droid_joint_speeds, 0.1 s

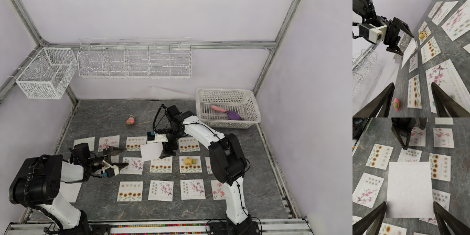R joints 30 120 97 -56 -34 -68, 335 6 101, -14 58 -80, 98 22 -1, 88. L joints 7 98 25 36 72 96, 301 175 84, 34 -92 -18, -52 -3 -85, 72. Camera -109 -56 883, 63 -2 -78, -2 -100 1

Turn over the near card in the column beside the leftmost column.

[0.00, 0.01, 0.00, 0.00, 0.00, 0.00, 0.07, -0.40, 0.57, 0.13, 1.35, -0.07, 0.08, 0.21]
